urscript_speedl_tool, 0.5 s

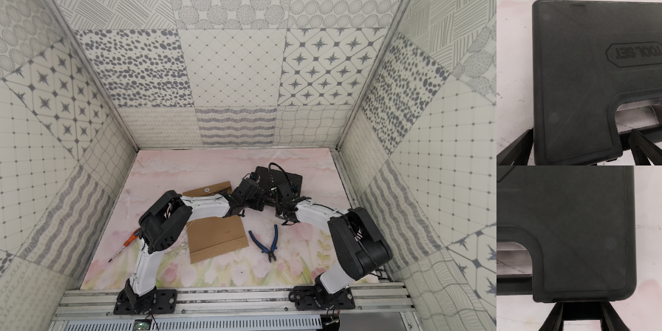R 175 832 425, 14 89 42, 96 -1 -29, 35. L 31 818 499, 38 70 61, 89 -11 -43, 93. Camera 874, 0 77 64, 100 0 0

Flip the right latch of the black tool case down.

speedl(in_tool([0.006, -0.004, -0.010, 0.03, 0.66, 0.09]), a=5) # right
rq_move(181) # right
speedl(in_tool([0.000, 0.000, 0.000, 0.00, 0.00, 0.00]), a=5) # left
rq_move(0) # left
